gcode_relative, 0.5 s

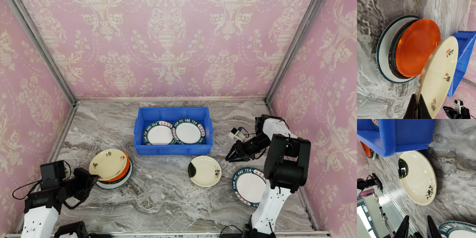R 304 -265 95, -13 71 -69, 12 -68 -72, 24. L 214 277 121, 61 -33 -72, 66 -30 69, 4. Camera -118 -49 887, 63 0 -78, 0 -100 -1

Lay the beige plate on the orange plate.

T1 G91 G1 X0.0 Y0.0 Z0.0 A0.0 B0.0 C0.0 S24.2
T2 G91 G1 X10.9 Y9.7 Z-16.7 A0.3 B0.1 C0.4 S0.0
